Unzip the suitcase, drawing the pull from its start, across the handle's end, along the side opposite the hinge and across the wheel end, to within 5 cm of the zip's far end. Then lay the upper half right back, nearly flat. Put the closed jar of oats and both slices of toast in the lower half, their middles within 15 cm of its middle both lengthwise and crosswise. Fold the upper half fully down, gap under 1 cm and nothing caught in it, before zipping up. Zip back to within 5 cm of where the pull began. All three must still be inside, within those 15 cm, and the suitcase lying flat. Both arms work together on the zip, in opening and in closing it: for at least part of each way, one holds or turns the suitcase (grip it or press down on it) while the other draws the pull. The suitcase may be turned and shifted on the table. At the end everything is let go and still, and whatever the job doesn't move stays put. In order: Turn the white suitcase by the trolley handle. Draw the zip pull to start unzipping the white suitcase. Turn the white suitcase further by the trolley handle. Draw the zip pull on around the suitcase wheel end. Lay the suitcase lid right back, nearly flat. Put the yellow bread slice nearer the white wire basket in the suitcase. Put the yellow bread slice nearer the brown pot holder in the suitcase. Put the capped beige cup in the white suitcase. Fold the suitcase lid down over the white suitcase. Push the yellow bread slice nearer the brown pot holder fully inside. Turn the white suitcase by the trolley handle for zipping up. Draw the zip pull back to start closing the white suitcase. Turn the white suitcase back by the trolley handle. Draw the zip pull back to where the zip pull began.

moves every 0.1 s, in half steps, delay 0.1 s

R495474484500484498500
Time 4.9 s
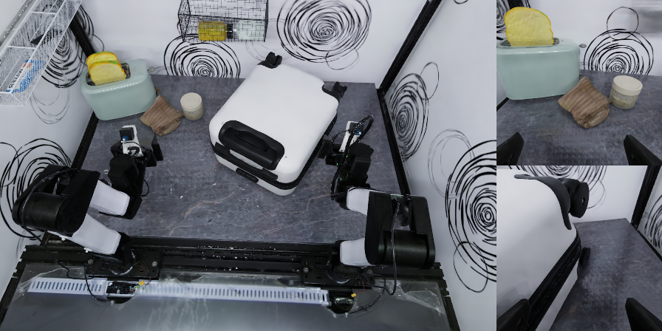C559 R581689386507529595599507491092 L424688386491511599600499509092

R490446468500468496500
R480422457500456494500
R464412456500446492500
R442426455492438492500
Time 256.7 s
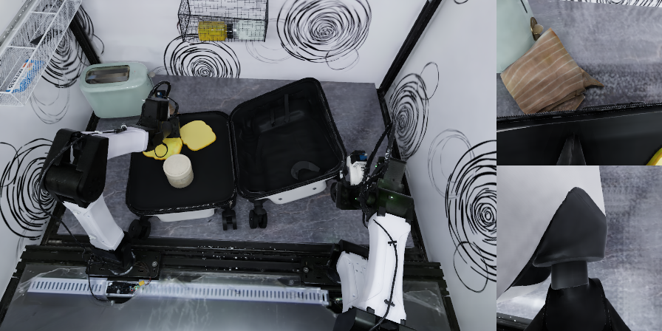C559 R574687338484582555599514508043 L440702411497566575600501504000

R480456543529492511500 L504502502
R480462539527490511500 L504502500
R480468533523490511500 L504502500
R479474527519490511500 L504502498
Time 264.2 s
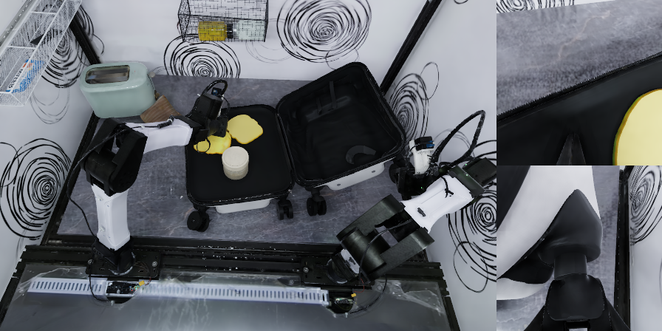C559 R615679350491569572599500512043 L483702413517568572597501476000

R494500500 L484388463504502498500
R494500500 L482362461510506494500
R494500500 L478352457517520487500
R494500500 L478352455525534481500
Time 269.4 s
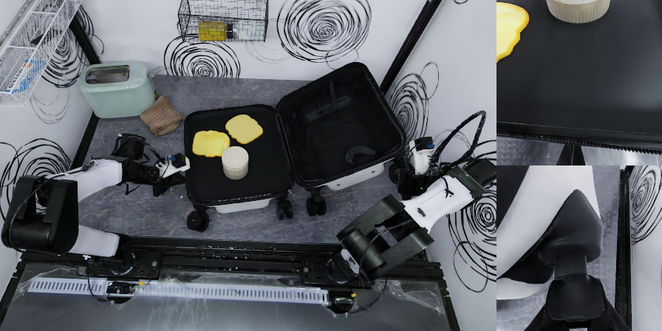C559 R615679349490569572599501512043 L461704355576563517522500402000

hold
R492482500
R486462503
R476438501502502500500
R470420503
R460408502
R454406500
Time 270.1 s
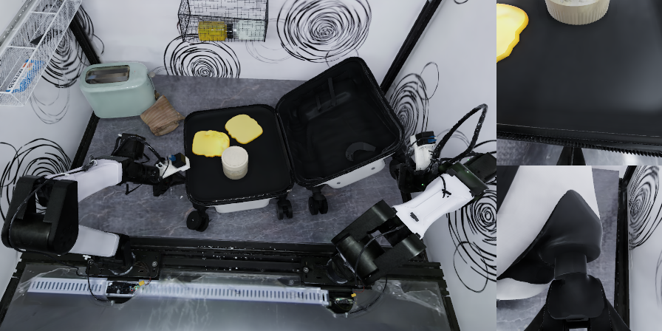C559 R612671350491567574599499513043 L461704355576563517522500402000

R446408497496506504500
R440412493496508504500
R435418489494508502500
R435426485492510502500
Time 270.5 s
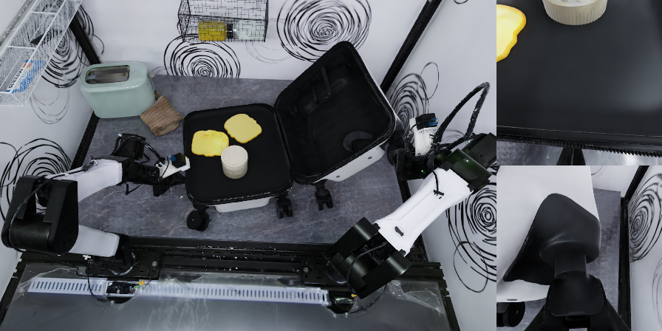C559 R604655351490564577599499514043 L461704355576563517522500402000

R433436483490512504500
R433444481488512503500
R433454479486514503500
R435462479486514503500
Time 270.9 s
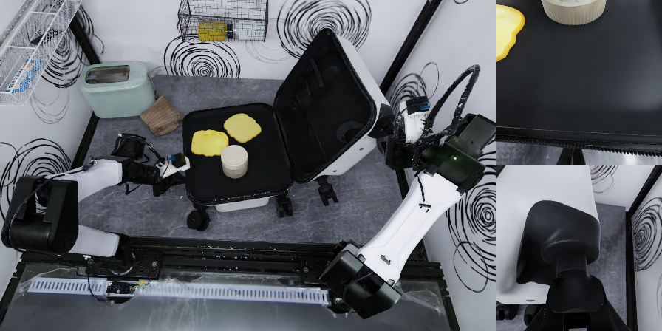C559 R590641351489561579599498515043 L461704355576563517522500402000

R445476481484516505500
R455488482484518503500
R465496484482520505500
R471502485482522505500
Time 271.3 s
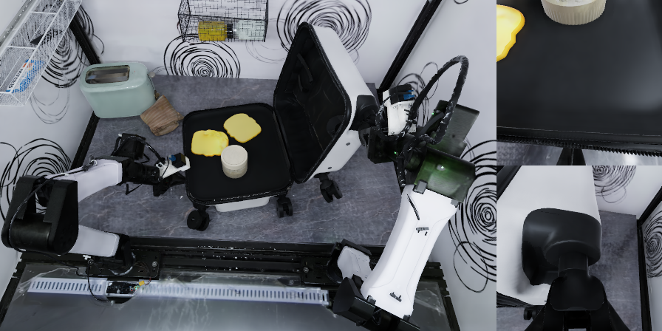C559 R576632349484558580598502518042 L461704355576563517522500402000

R475506487480524507500
R475508487480524509500
R475510487479524513500
R473510489479522515500
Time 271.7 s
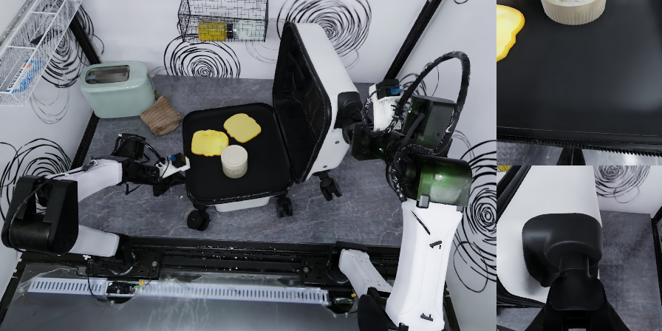C559 R565627347479558579598511518042 L461704355576563517522500402000

R469510489479522515500
R468510492479520515500
R466512492480520511500
R466514492480520509500
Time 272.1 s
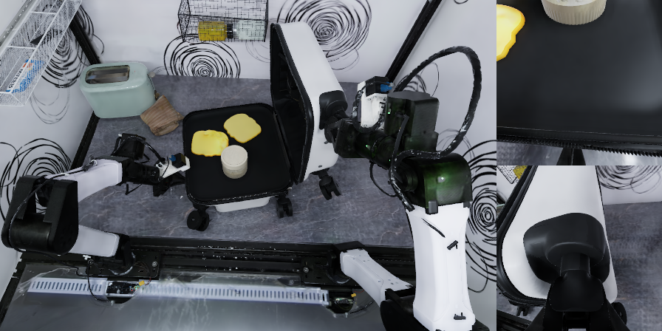C559 R555625345471558576595527516042 L461704355576563517522499402000

R468516494482518503500
R470518495482518499500
R470520499486516491500
R470520501489516486500
